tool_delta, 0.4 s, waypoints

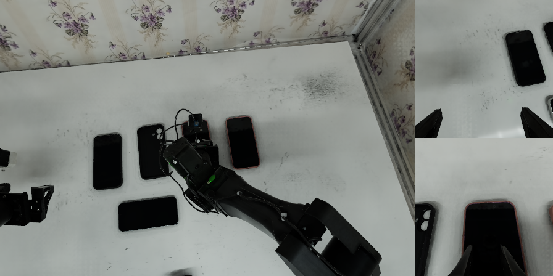R -36 736 279, -12 66 74, 99 6 11, 32. L -389 628 132, 3 81 59, 100 0 -5, 92. Camera 761, 0 93 37, 100 0 0

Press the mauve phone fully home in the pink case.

R490508493497486493499 L500500500500500500501
